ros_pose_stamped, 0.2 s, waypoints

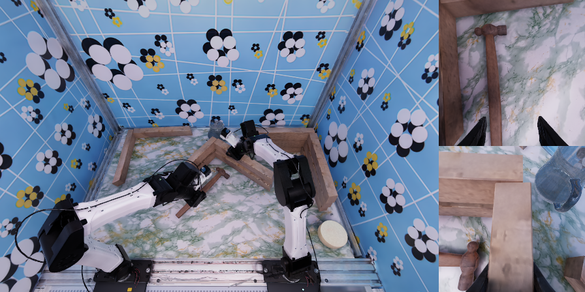R 491 -98 103, 40 50 -77, 80 -60 3, 35. L 259 35 130, 38 -39 -84, -72 -70 0, 56. Camera -118 -59 882, 64 1 -77, 1 -100 -1
right_pose: {position: {x: 0.4909, y: -0.0979, z: 0.1025}, orientation: {x: -0.837, y: -0.428, z: -0.311, w: 0.139}}
right_gripper: {position: 0.0351}
left_pose: {position: {x: 0.2590, y: 0.0353, z: 0.1297}, orientation: {x: 0.883, y: -0.375, z: 0.260, w: 0.109}}
left_gripper: {position: 0.0560}

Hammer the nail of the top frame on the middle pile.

right_pose: {position: {x: 0.4913, y: -0.1000, z: 0.0965}, orientation: {x: -0.836, y: -0.427, z: -0.316, w: 0.138}}
right_gripper: {position: 0.0000}
left_pose: {position: {x: 0.2867, y: 0.0327, z: 0.1118}, orientation: {x: 0.886, y: -0.363, z: 0.266, w: 0.109}}
left_gripper: {position: 0.0562}
